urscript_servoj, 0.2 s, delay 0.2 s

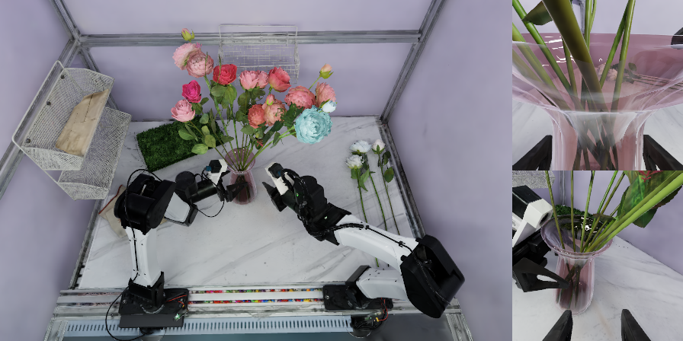R joints 41 68 35 15 5 -9, 302 -53 207, 76 56 -32, 63 -76 16, 40. L joints -18 116 37 79 47 1, 370 51 133, 42 -91 -1, -91 -42 1, 77. Camera -194 -6 994, 56 0 -83, -2 -100 -1
servoj([0.7178, 1.1945, 0.6116, 0.2629, 0.0847, -0.1505]) # right
rq_move(145) # right
servoj([-0.3151, 2.0250, 0.6441, 1.3724, 0.8122, 0.0091]) # left
rq_move(47) # left

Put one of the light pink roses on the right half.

servoj([0.8060, 1.3706, 0.9331, 0.2621, 0.0070, -0.2558]) # right
rq_move(67) # left
